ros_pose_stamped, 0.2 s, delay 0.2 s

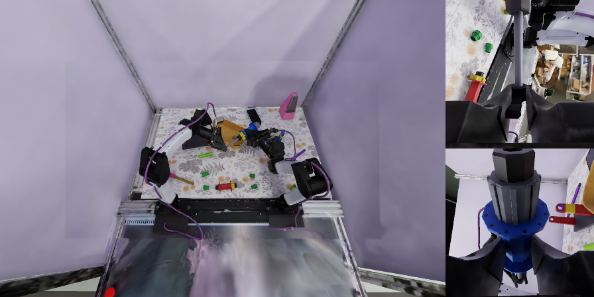R 351 -103 238, 80 58 16, 12 10 -99, 34. L 252 16 238, -22 -91 -34, -32 -26 91, 21. Camera -174 11 958, 51 2 -86, 1 -100 -2
right_pose: {position: {x: 0.3511, y: -0.1026, z: 0.2383}, orientation: {x: -0.575, y: 0.297, z: -0.342, w: 0.681}}
right_gripper: {position: 0.0337}
left_pose: {position: {x: 0.2516, y: 0.0162, z: 0.2379}, orientation: {x: 0.795, y: -0.196, z: 0.004, w: 0.574}}
left_gripper: {position: 0.0206}

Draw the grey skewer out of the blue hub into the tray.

right_pose: {position: {x: 0.3510, y: -0.1025, z: 0.2383}, orientation: {x: -0.576, y: 0.296, z: -0.341, w: 0.681}}
right_gripper: {position: 0.0000}
left_pose: {position: {x: 0.2401, y: 0.0312, z: 0.2387}, orientation: {x: 0.787, y: -0.193, z: -0.004, w: 0.586}}
left_gripper: {position: 0.0000}
